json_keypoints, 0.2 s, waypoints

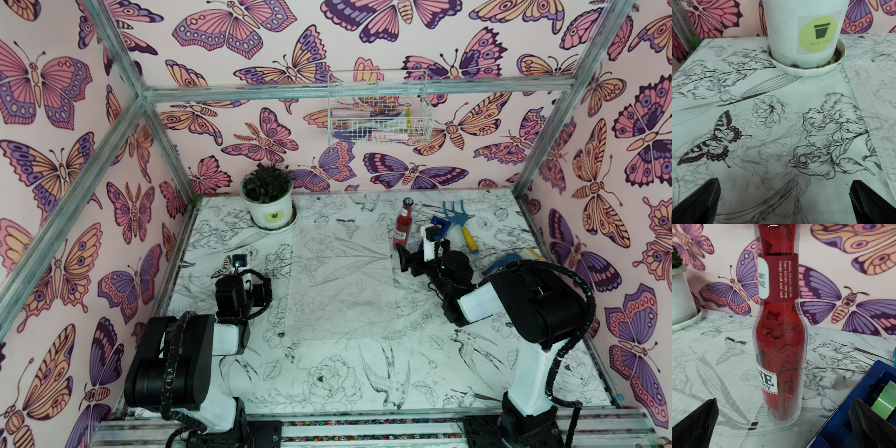R 451 -150 107, 93 32 -15, 32 -95 -1, 91. L 376 313 66, 90 4 -44, 2 -100 -4, 91. Camera -121 65 889, 64 0 -77, -2 -100 -2
{"right": {"points": [338.7, -188.4, 125.4, 432.9, -97.5, 107.7, 468.8, -202.1, 106.8]}, "left": {"points": [268.5, 308.3, 118.8, 377.2, 257.8, 63.2, 374.8, 368.2, 68.2]}}

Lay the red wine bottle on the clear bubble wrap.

{"right": {"points": [339.7, -187.1, 125.2, 433.7, -95.9, 107.4, 469.8, -200.4, 106.6]}}
